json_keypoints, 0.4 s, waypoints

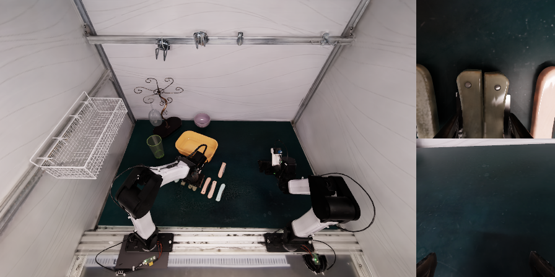R 386 -284 60, 85 17 -50, 14 -99 -10, 94. L 284 121 19, 21 -8 -98, -38 -93 0, 52. Camera -121 56 872, 64 -1 -77, 0 -100 1
{"right": {"points": [284.2, -304.1, 119.0, 378.6, -227.4, 65.4, 394.2, -340.1, 53.7]}, "left": {"points": [259.3, 130.1, 135.7, 270.5, 87.6, 18.5, 297.4, 153.9, 18.8]}}

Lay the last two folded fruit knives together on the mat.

{"right": {"points": [284.2, -304.0, 119.1, 378.7, -227.3, 65.6, 394.3, -340.0, 53.9]}, "left": {"points": [259.4, 130.3, 136.8, 271.6, 89.8, 19.7, 296.9, 151.3, 19.9]}}
